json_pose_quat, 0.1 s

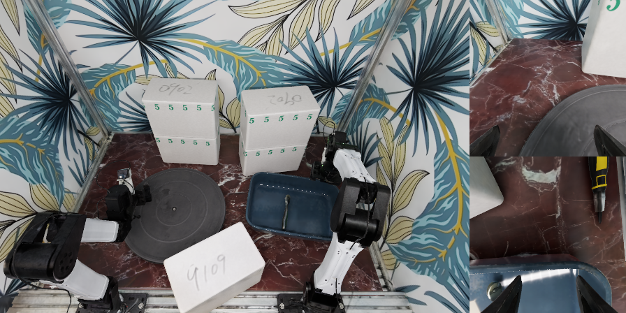R 415 -406 94, 24 -7 -97, -25 -97 0, 59. L 387 320 87, 90 17 -39, 17 -98 -4, 94. Camera -109 -55 877, 63 -1 -78, 0 -100 2
{"right": {"position": [0.415, -0.406, 0.094], "rotation": [0.018, 0.984, -0.124, 0.123], "gripper": 0.059}, "left": {"position": [0.387, 0.320, 0.087], "rotation": [0.062, -0.831, -0.062, -0.549], "gripper": 0.094}}

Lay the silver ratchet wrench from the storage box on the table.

{"right": {"position": [0.400, -0.371, 0.126], "rotation": [0.027, 0.972, -0.144, 0.184]}}
